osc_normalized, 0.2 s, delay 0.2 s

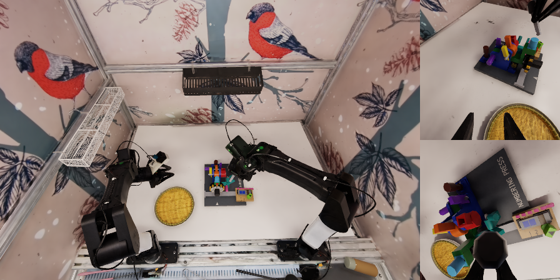R 278 -46 170, 27 19 -94, -46 -84 -30, 9. L 284 242 184, 38 -77 -52, -90 -44 0, 32. Camera -119 63 883, 64 0 -77, -2 -100 -1

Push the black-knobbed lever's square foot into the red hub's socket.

[0.091, 0.069, 0.049, -0.117, -0.135, 0.139, 1.00, 0.000, 0.000, 0.000, 0.000, 0.000, 0.000, 0.29]
